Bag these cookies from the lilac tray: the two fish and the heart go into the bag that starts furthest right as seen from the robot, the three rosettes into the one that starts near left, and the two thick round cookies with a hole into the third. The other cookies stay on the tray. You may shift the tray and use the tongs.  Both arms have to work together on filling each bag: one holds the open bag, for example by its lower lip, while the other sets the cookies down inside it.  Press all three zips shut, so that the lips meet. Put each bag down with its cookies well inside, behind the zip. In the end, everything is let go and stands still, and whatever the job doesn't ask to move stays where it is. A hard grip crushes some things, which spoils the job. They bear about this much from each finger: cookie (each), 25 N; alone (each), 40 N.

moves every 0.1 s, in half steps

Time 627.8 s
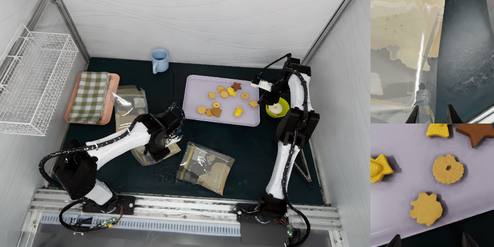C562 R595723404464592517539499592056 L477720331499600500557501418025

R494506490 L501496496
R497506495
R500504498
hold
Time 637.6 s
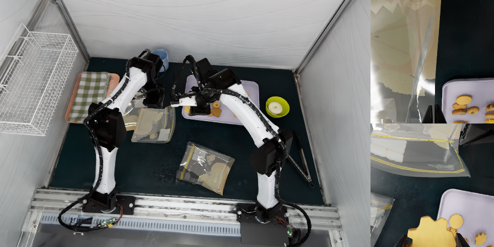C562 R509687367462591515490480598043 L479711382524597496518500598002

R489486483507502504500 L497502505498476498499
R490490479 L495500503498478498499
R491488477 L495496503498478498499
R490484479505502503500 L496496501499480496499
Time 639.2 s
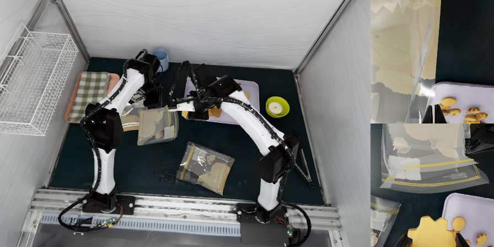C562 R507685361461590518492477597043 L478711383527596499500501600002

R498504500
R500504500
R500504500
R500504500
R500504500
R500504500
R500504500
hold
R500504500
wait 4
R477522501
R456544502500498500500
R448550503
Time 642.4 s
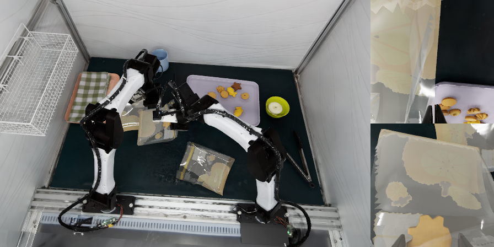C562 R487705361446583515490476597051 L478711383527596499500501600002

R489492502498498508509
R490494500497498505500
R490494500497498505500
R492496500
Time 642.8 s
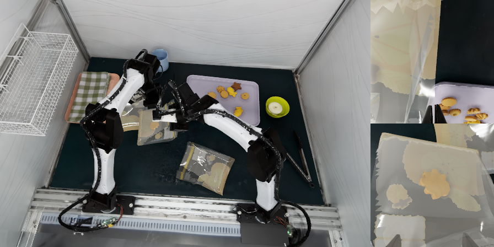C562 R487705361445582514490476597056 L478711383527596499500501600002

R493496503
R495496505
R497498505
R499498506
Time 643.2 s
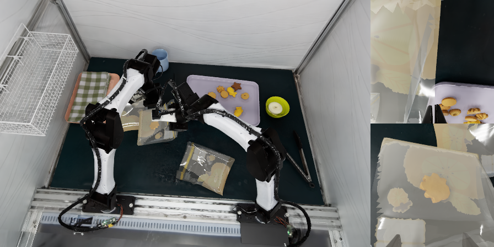C562 R486705360443581513490477597056 L478711383527596499500501600002

hold
hold
hold
hold
R522480501
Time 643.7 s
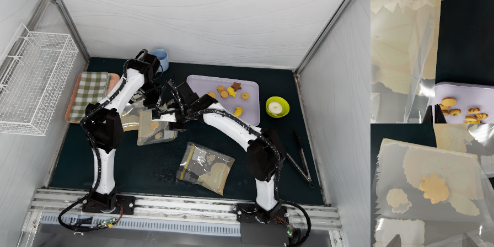C562 R486704361443581513490477597056 L478711383527596499500501600002

R545460502
R542460497
R556440496
R562420489505496503500
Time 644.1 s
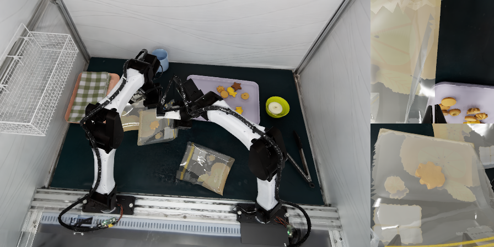C562 R491703362444582512491479597056 L478711383527596499500501600002

R562416487505496503500
R569416503505500503500
R569424514504500501500
R563442512500500500500
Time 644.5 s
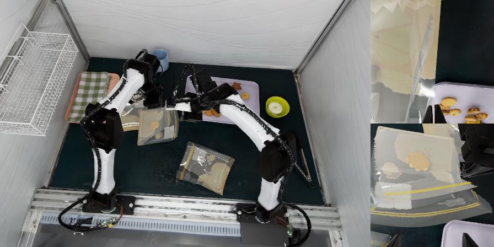C562 R501692366443580516495477597056 L478711383527596499500501600002

R555464527496506499500 L492488498507498489499
R546484539494510499500 L484474496511494480499
R539498552492514498500 L478458499516492473499
R545526555488520497500 L479432510526492465499
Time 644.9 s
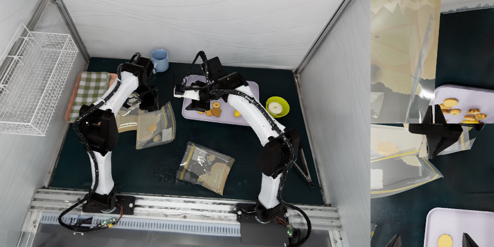C562 R507687376443579521502476597056 L474712381533594500495502600002

R552544551484526496500 L484424515531492462499
R550544542484528498500 L489434512529494463499
R551544544486532499500 L491438510529496463499
R551548548488534499500 L491440512529496463499
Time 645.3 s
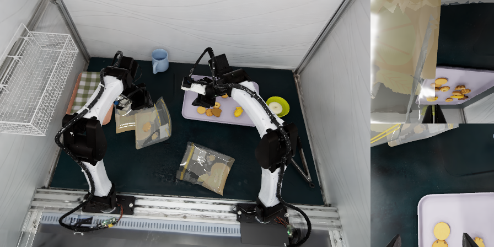C562 R515692384446581524516483597056 L470704380548587510489494599002

R551550548488534499500 L491440510527496463499
R556560552488536499500 L489434512529494463499
R560566553486536497500 L489432512531494462499
R556564550488536497500 L490434510529496463499
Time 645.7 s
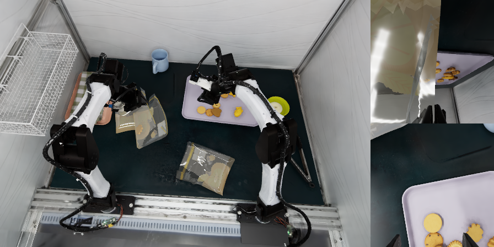C562 R523699393448581528533488594056 L466698379560577520482488598002

R558564552489536495500 L499446512525498473499
R558562552488538497500 L507458514520502482499
R556558550489536495500 L511470513515502489499
R558560552491538496500 L510476510512502492499
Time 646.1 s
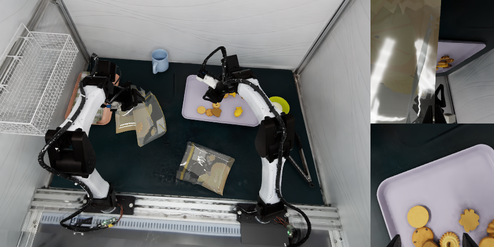C562 R529707399453583531547494588056 L465695380565572525480485597002

R556556554493538496500 L508478510512502494499
R550546552495536497500 L506478508509502496499
R536530539498526498500 L505482505509500496499
R531526534498522498500 L503484505507500497499
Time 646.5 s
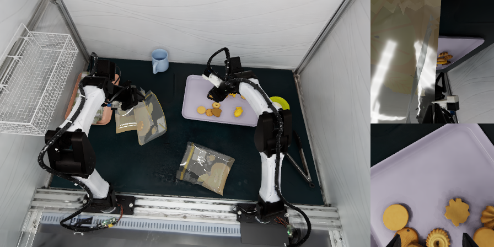C562 R537716406458585533561499579056 L465693381567569527480482596002

R526522529500520498500 L503490503
R527526527499520496500 L502496502
R527528525499518496500
R526524520499516496500
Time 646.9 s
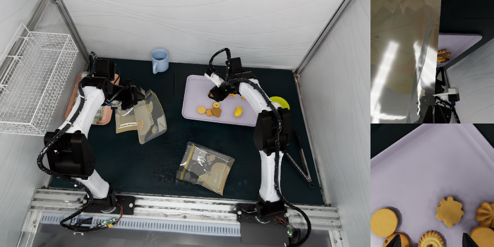C562 R539719409460585535567501574056 L465692381567569528480480596002

R522520519499514496500
R522514519501512496500
R520514519501512496500
R521516517501512494500
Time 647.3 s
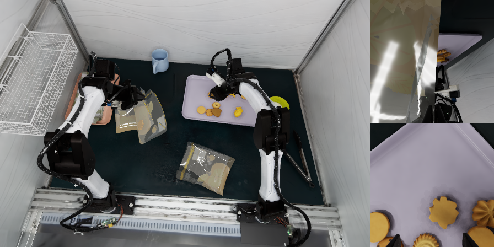C562 R540722411462585536571502571056 L465692381567569528480480596002

R519516515499510494500
R518510512501508494500
R514506509501506494500
R515504505501504494500
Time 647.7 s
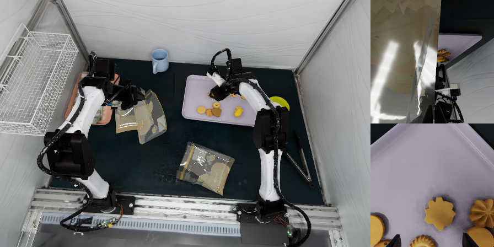C562 R541723412463585536572502569056 L465692381567569528480480596002

R513504505501504494500
R513504505501504494500
R511504505
R507504504
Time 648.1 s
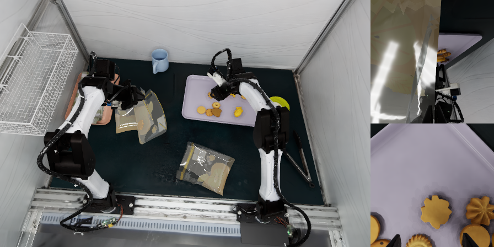C562 R542723413465586537573500568056 L465692381567568528480480596002

R504502501
hold
hold
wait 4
R494530509 L508514502496502509499
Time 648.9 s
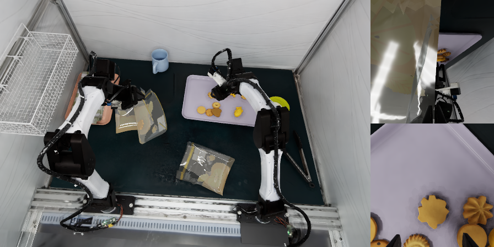C562 R543723413466586538573499568056 L466692381567569528480480596002

R487558520 L516526504490506518499
R484572525 L518534504489506522499
R483564523 L516546504485506529499
R484538523 L513552499482506535499
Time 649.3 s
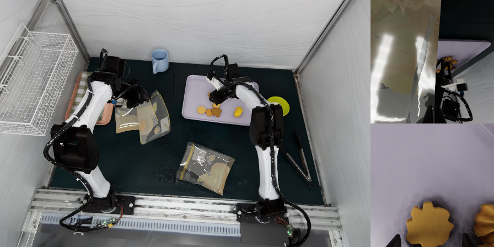C562 R542736415466587535574501567056 L470696382561576521486484598002

R484506523508500502500 L514554501481508541499
R484496517508498502500 L515558499480508543499
R486500507504498501495 L511562496478508544499
R487500503502498500495 L508562494477508546499
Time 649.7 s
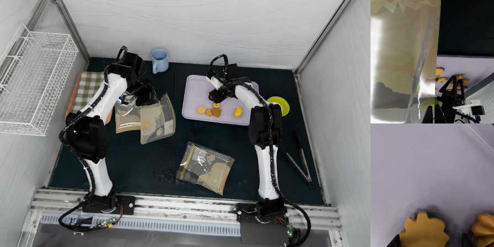C562 R542736417466586538574500567054 L476702384549586513493489599002

R487500503502498500495 L505562495477506546499
R487504501500498500495 L504562493477506546499
R487502501500498500495 L494546488482504535499
R489500502500498500495 L483530486486500526499
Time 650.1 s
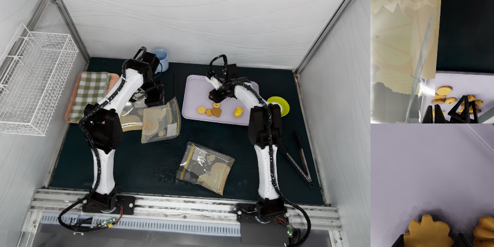C562 R541737418466586538574500567046 L481710385533594503501497600002

R492498500500498500495 L475516482490496516499
R494500499500498500495 L476508488493496511499
R495500497500498500495 L481506492494498509499
R495500497500498500495 L483506492494498507499
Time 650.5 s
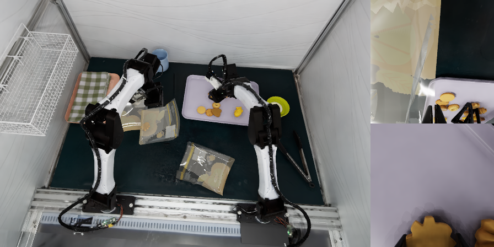C562 R541736418466586538574500567043 L479711384529596501500499600002

R497500497500500500495 L485506495497498505499
R500500498500500500507 L491508496
R500500500 L495508497
L497506497
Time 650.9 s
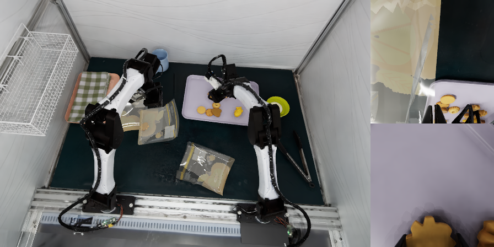C562 R540736418465586538574500568042 L478711384527596500500499600002

L497506495
L499506496
R502480500 L498504498
R502464498
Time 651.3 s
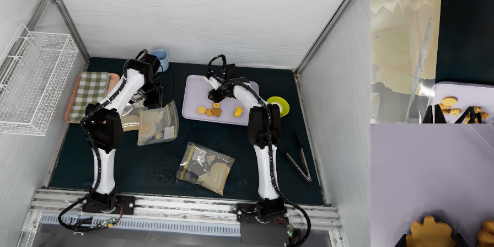C562 R540736418465586538574500568042 L478712383527596499500501600002

R502460500
R503454495
R505454489
R505452485
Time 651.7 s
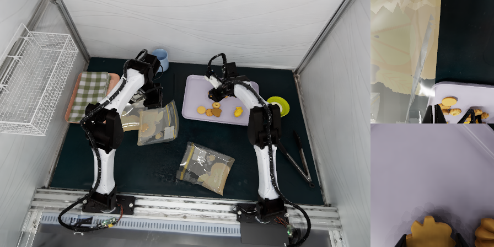C562 R540735418466586537574501568042 L478712383527596499500501600002

R505446485
R505440485
R505440485
R506442483
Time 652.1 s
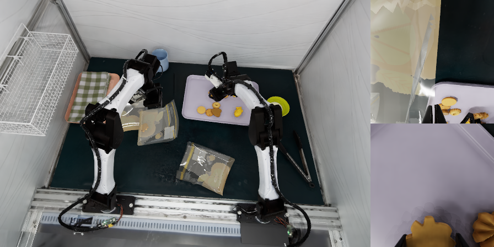C562 R540731417466586537574500568042 L478712383527596499500501600002

R508448483
R508456483
R505460487
R507464489
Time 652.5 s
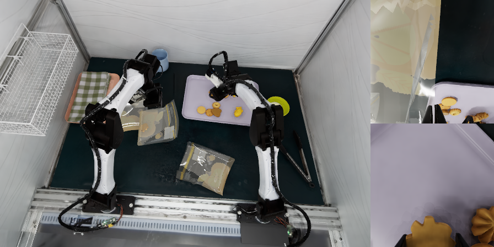C562 R541730416466586537574501568042 L478712383527596499500501600002

R506464491
R506464491
R504464491
R505466495
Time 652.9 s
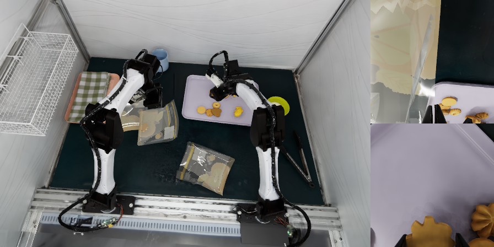C562 R541728415466587537574501568042 L478712383527596499500501600002

R504476499
R502492498
R502506498
R502508498
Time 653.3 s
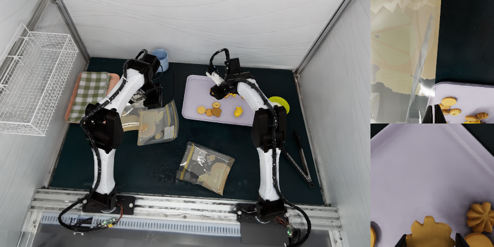C562 R541724415465586538574500568042 L478712383527596499500501600002

R502508498
R500508498
R500506500
R500504502
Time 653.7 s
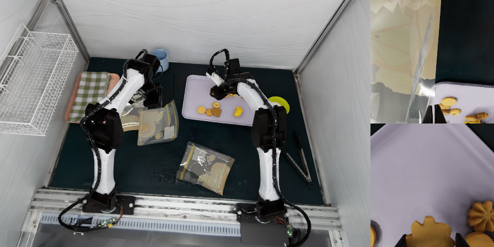C562 R541725414465586538574500568042 L478712383527596499500501600002

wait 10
R480472479503484497500
R461440456506468493500
R445412434509456490500
R426384420513446489500
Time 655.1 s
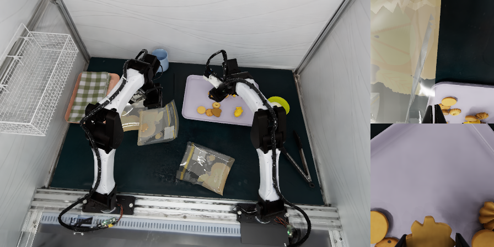C562 R537722409465588533565498576042 L478712383527596499500501600002

R418370412517442489500
R418378408517442489500
R426396403515444489500
R430408400511444488500
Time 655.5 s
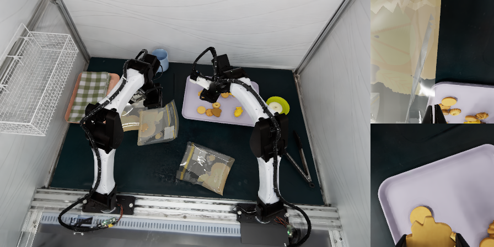C562 R524706397461587529541488590042 L478712383527596499500501600002

R431412398511444488500
R433410399511446488500
R441418400511450488500
R452428405509456490500
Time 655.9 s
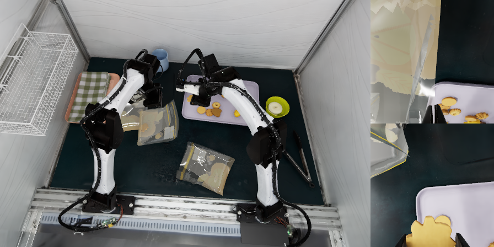C562 R511695383458588523515482597042 L478712383527596499500501600002

R466442414509464490500
R474462414507470489500
R477474411508472492500
R478482407508474492500
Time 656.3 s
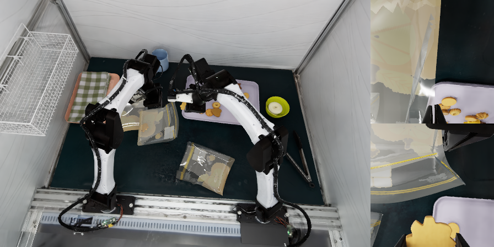C562 R505691370459589518498480598042 L478712383527596499500501600002

R466506425506480493500
R451524452507488497500
R448536474507494497500
R450542487505498505500
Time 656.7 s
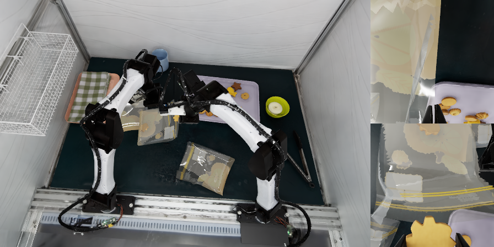C562 R498694361459590515489478597042 L478712383527596499500501600002

R451538499503500513500
R456542502501500515500
R467530503501500515500
R464524498500498518500
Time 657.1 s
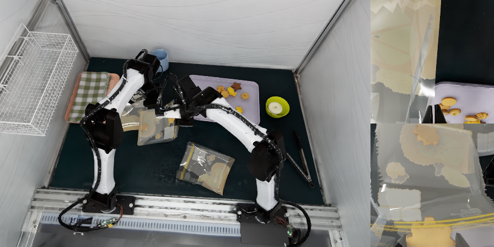C562 R493699362455588517490476597042 L478712383527596499500501600002

R464524494498496520500
R465522492497494522500
R467512492497494522500
R469508493498494520500
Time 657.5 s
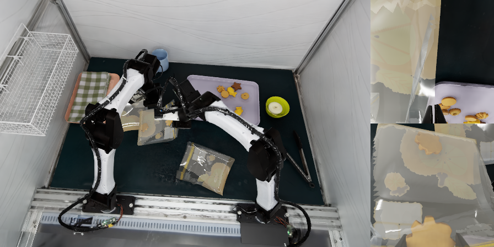C562 R490704362450585516490477597042 L478711383527596500500501600002

R473504494498496518500
R475506492499498514500
R477510491498498510500
R481508492496498507500
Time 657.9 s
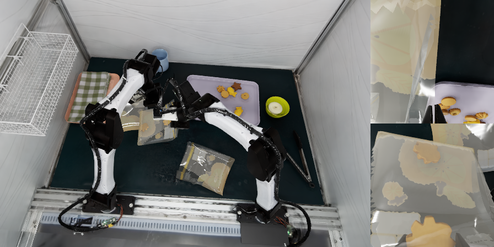C562 R488704362445582516491475596042 L478711383527596500500500600002

R484506490497498505514
R488508489497498503514
R488510489497498503509
R490510490
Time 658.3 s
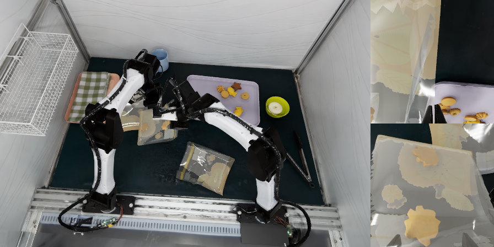C562 R487704362444581516491475596055 L478711384527596500500500600002

R490510490
R492512488
R496510491
R497508493
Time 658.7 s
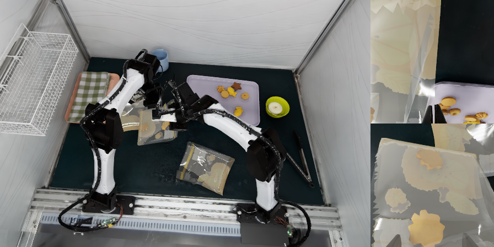C562 R486705361443581515490476597055 L478711384527596500500500600002

hold
hold
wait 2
R522480501
R545460502
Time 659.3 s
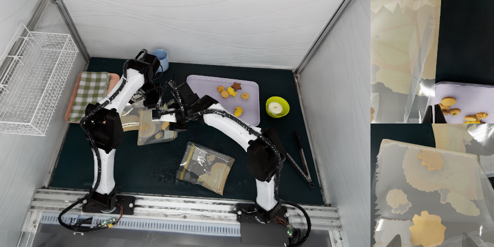C562 R486705361443581514490477597055 L478711384527596500500500600002

R566440501
R580420500
R576412501
R572414508503500503500
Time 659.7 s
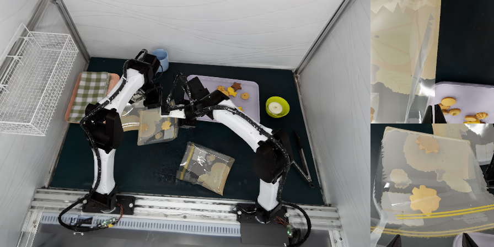C562 R495699362444582513492479597055 L478711384527596500500500600002

R570420518504500501500
R563428522504502501500
R558442542502506500500 L496494499498502489499
R549460554500510502500 L490486500494502480499
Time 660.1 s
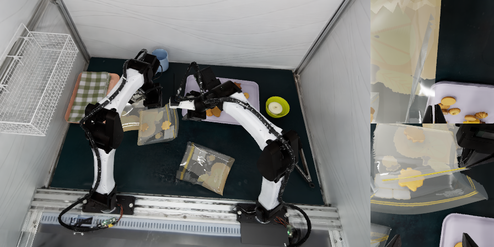C562 R504691368443581516496478597055 L478711384529596499500501600002

R543472565498512502500 L486480499494504472499
R550502569494520499500 L486476497493506468499
R557522564490524498500 L494472492494508464499
R561522557490526498500 L500470490494510464499
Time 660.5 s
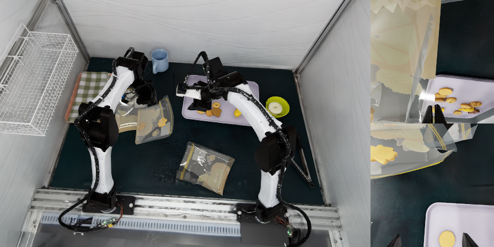C562 R509692378444581519504480598055 L474709385539592497499503600002

R562518561492530500500 L503468488494510462499
R561518565493532503500 L501468488492510461499
R562518569495534503500 L500468490492510461499
R564518572498536502500 L500468492492510461499
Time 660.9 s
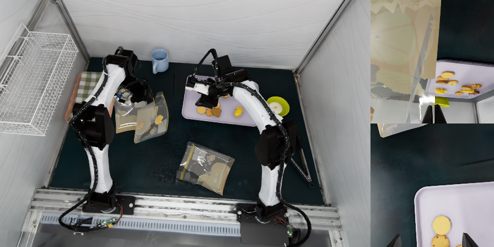C562 R518697386447582522519486597055 L472705385554584495502505600002

R565520574498536502500 L500476490490510461499
R565522574498536502500 L501480488488510460499
R567522577498536500500 L505488487491508469499
R570520580498538498500 L509490488492506480499
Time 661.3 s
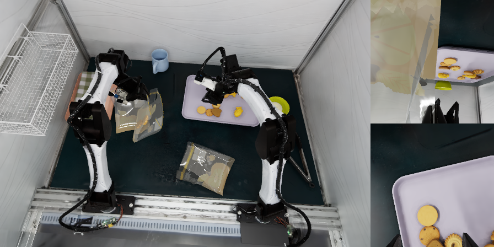C562 R528705396450583526537493593055 L469702386566574491505507600002

R570518580498538498500 L513494487495506487499
R571518578498538498500 L513496489494504490499
R573522576498538498500 L512498491495502493499
R573524576498538498500 L510500492495502493499
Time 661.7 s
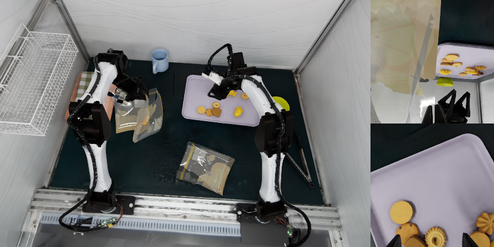C562 R537710406455583531552496585055 L470701385568572490506507600002

R573528574498538498500 L510502494495502495499
R572530572497538497500 L507504495
R569530567497536497500 L505504495
R554518551499528496500
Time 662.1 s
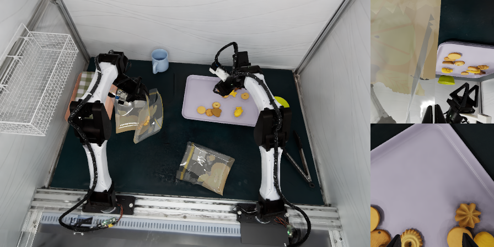C562 R544716415459584535564499577055 L470701384570571488507510599002

R548516540499526496500
R543512534499522496500
R543510536501522494500
R541510536501520494500
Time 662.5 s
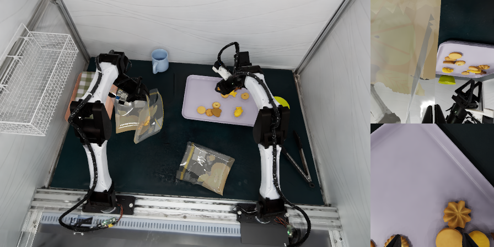C562 R548721420462585537572502570055 L471701384570571488507510599002

R542510530501518494500
R539504527503516495500
R535502524501514494500
R533500526503514495500
